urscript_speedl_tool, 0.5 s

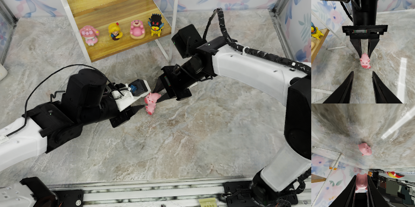R 5 595 323, -65 75 -12, 43 24 -87, 22. L -54 551 287, 65 58 50, 41 28 -87, 45. Camera 701, 0 89 45, 100 0 0

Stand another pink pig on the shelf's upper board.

speedl(in_tool([-0.002, -0.001, -0.001, 0.00, 0.00, 0.00]), a=5) # right
rq_move(204) # right
speedl(in_tool([0.000, 0.000, 0.000, 0.00, 0.00, 0.00]), a=5) # left
rq_move(129) # left
